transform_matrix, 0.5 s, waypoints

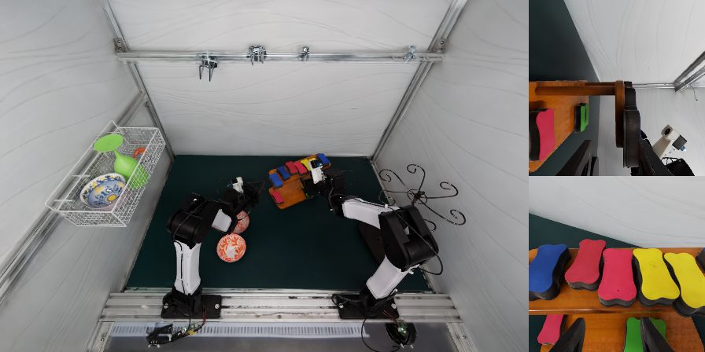R 465 -135 161, 83 40 -38, 43 -90 0, 47. L 437 63 137, 73 -68 -2, -1 -5 100, 40. Camera -150 53 875, 66 0 -75, 0 -100 0
right matrix: 0.343 0.430 0.835 0.465 0.161 -0.903 0.399 -0.135 0.925 -0.003 -0.379 0.161; gripper: 0.047
left matrix: 0.682 -0.012 0.732 0.437 0.731 -0.046 -0.681 0.063 0.042 0.999 -0.023 0.137; gripper: 0.040

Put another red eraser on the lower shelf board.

right matrix: 0.333 0.414 0.847 0.484 0.157 -0.910 0.383 -0.129 0.930 0.006 -0.368 0.166; gripper: 0.048
left matrix: 0.682 -0.012 0.732 0.437 0.731 -0.046 -0.681 0.064 0.042 0.999 -0.023 0.137
